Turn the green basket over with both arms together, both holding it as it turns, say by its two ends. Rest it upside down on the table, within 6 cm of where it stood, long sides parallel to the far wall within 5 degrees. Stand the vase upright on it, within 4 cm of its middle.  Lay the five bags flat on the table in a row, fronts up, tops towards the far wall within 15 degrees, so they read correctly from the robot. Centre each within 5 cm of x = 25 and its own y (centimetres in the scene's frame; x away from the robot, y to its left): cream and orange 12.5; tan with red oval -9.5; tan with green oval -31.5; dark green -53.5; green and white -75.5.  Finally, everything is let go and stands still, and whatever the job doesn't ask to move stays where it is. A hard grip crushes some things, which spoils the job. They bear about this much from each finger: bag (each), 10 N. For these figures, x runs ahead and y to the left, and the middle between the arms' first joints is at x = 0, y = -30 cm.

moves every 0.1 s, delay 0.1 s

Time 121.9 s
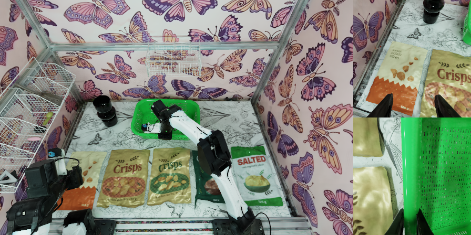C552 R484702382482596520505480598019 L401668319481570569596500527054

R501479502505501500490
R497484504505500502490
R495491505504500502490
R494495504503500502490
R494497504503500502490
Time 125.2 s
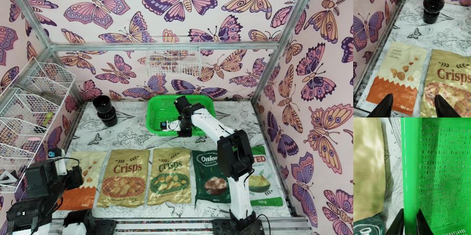C552 R506697383480595524499475597026 L401668319481570569596500527054

R503526491492499499519
R505526488490499498500
R505522487491499498500
R504516487493499498500
R506498487495499499500
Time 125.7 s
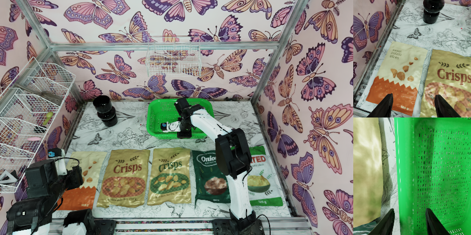C552 R506702384480596521498478598045 L401668319481570569596500527054

R507480488497500499500
R505478493
R503477497
R500478501503500502500
R500479503504500502500
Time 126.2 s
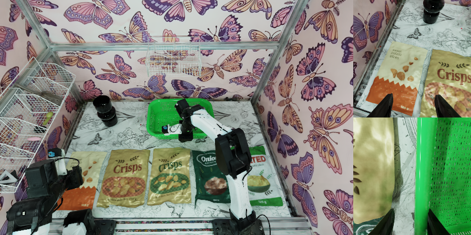C552 R508703379482597514497485599045 L401668319481570569596500527054

R499479504504500502500
R499479504504500502500
R499480504504500502500
R499484503504500502500
R500492501
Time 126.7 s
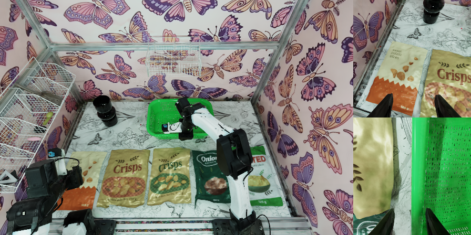C552 R508699380481597517497483598045 L401668319481570569596500527054

hold
R500504500
R500505500
R500505500
R500505500
R500505500
R500505500
R500505500
R500505499
R500505499
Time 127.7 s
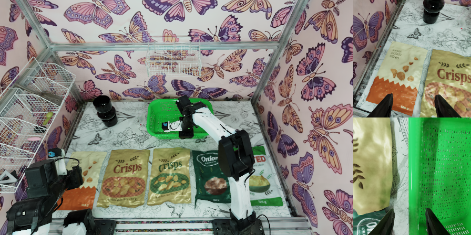C552 R508697380480596518497481598045 L401668319481570569596500527054

R500504499
R500503499
R500502500
R500502500
R500502500
R500502500
R501498499 L504502507502500497500
R501493499 L508503513503500494500
R508482499498504502500 L518508532508499485500
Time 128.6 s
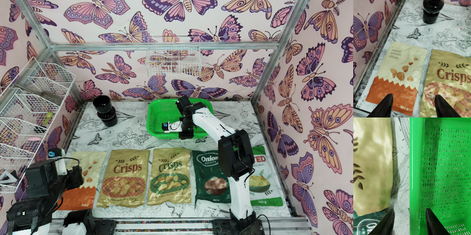C552 R508697380480596518497481598045 L402668320482570569597499526054

R515472499496507505500 L526513547511498477500
R531465503493516513500 L533516562514496469500
R544463504490524520500 L537512570518495464500
R555462503487530526500 L540505576522494462500
R556458502487533530500 L542500578525494460500
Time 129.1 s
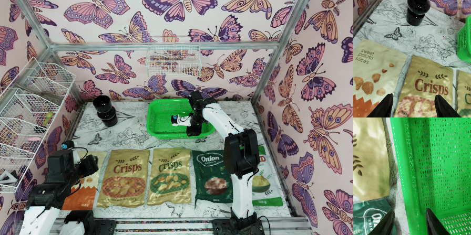C552 R520693383472595514516491598045 L412678337500568573592470527054

R551460500485533532500 L543495580525495459500
R546465499484533534500 L542491580524497459500
R537473504481530536500 L543486581521500458495
R529478511480529537500 L544483579519503458495
R519489520477526539500 L545480577517506458500
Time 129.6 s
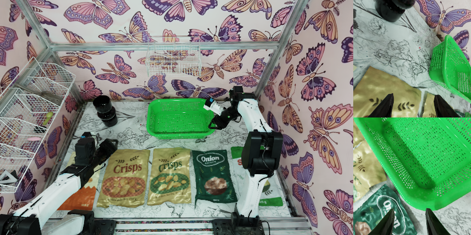C552 R547684387446582517557522579045 L427691364523555580566431528051

R513500523474524540500 L547475578517508458500
R511503525473522542500 L548472578517509458500
R512500526473523542500 L548475574516510459500
R514496527474523542500 L544481564514510464500
R515493528474524542500 L540485555512509469500
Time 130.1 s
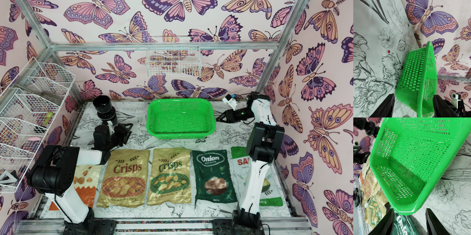C552 R557691399419556519557568545045 L443697393548533581528406521050

R514493529474523541500 L533490541510507479500
R514495530475523540500 L527495531508505487500
R509497532480520535500 L519497519506503492500
R504500531484517531500 L513499513505502495500
R495498530491511522500 L507498507503501497500
